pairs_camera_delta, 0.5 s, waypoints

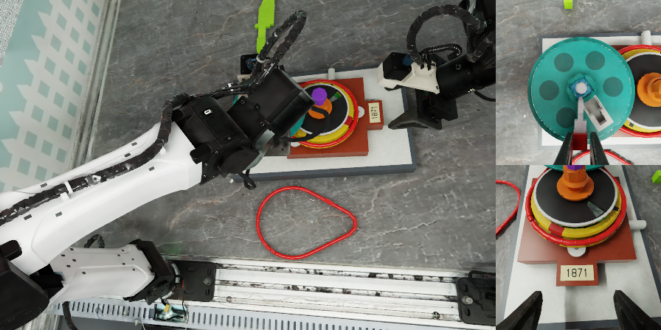R 260 -107 662, -56 24 80, 4 -95 31, 71. L 26 -63 640, 18 -21 96, 98 -2 -19, 12. Camera 712, -20 -31 -93

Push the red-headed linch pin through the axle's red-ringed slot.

R: position x=-14 y=+8 z=+21 rotation rx=+0.1 ry=+0.0 rz=-0.1 grip=+1 | L: position x=+0 y=+0 z=+1 rotation rx=-0.1 ry=-0.1 rz=+0.0 grip=-12
